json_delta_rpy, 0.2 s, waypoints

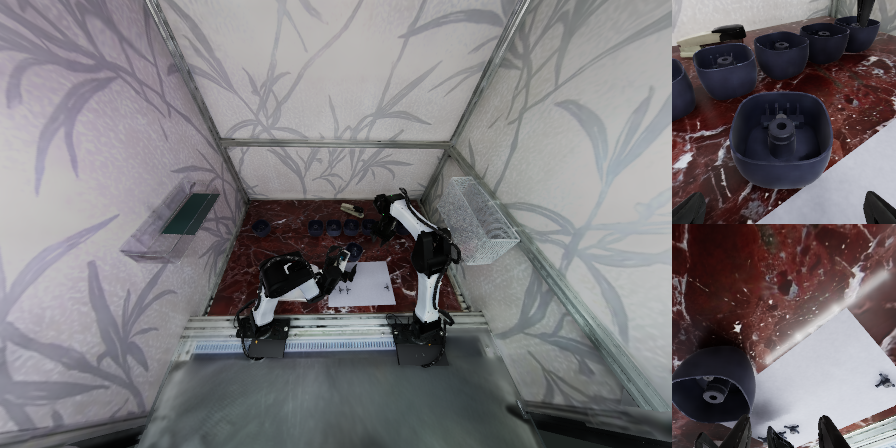R 358 -168 127, -12 9 -99, -65 -76 1, 37. L 288 -22 60, 82 -48 -31, -50 -86 -1, 93. Camera -140 32 867, 63 0 -78, 3 -100 2

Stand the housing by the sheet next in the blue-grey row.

{"right": {"position": {"x": -0.7, "y": 8.6, "z": -2.0}, "rotation": {"roll": -0.2, "pitch": 0.7, "yaw": -0.4}, "grip": 0.24}, "left": {"position": {"x": 0.2, "y": 0.1, "z": 0.3}}}
